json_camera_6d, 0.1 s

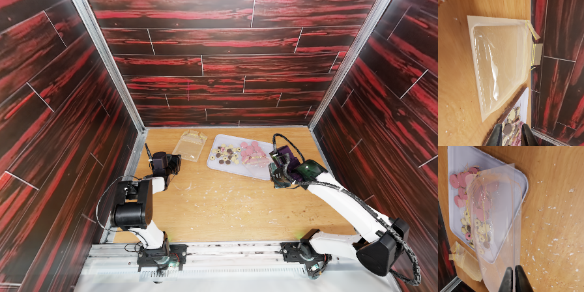R 233 125 787, -10 16 98, 13 98 -14, 1. L -215 64 966, 23 -37 90, 11 -91 -41, 15. Camera 885, 0 -62 -78
{"right": {"position": [0.233, 0.125, 0.787], "rotation": [0.986, -0.117, 0.115, 0.133, 0.980, -0.145], "gripper": 0.001}, "left": {"position": [-0.215, 0.064, 0.966], "rotation": [-0.966, -0.194, 0.172, 0.109, -0.907, -0.406], "gripper": 0.015}}

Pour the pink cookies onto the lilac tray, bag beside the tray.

{"right": {"position": [0.239, 0.119, 0.783], "rotation": [0.982, -0.156, 0.108, 0.186, 0.901, -0.392], "gripper": 0.000}, "left": {"position": [-0.215, 0.064, 0.966], "rotation": [-0.966, -0.194, 0.171, 0.109, -0.906, -0.409], "gripper": 0.016}}
